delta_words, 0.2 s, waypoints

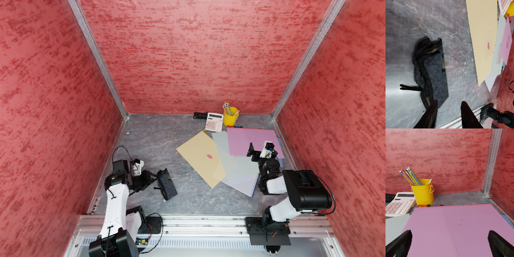R 385 749 493, 11 4 99, 99 3 -11, 91. L -188 790 316, 57 71 42, 68 -69 24, 27. Camera 897, 1 77 64, 100 -1 0

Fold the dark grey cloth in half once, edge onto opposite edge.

R right 0 L left 7 down 12 near 15 tipnear 7 ccw 3 tipleft 3 open 1
